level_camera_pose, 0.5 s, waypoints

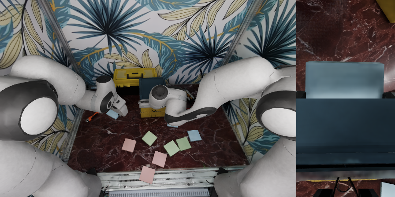R 52 686 494, -1 91 41, 100 -1 5, 26. L -208 720 472, 0 100 0, 86 0 -51, 74. Camera 872, 1 78 63, 100 -1 0
R513672374499591541600499505026 L448680368500600500586500449074

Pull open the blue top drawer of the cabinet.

R515672354498592540600500506021 L448680368500600500586500449070
